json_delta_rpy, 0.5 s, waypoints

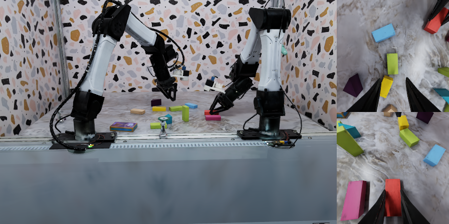R 269 -168 17, 11 70 -71, 99 -16 -1, 29. L 334 7 66, 11 -33 -94, -94 -34 1, 50. Camera -866 68 347, 96 -4 -28, -4 -100 0

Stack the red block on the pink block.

{"right": {"position": {"x": -6.8, "y": 0.6, "z": 35.4}, "rotation": {"roll": 0.0, "pitch": 0.2, "yaw": -0.6}, "grip": 0.00}, "left": {"position": {"x": 0.1, "y": -0.1, "z": -0.2}, "rotation": {"roll": -0.2, "pitch": -0.2, "yaw": 0.0}}}
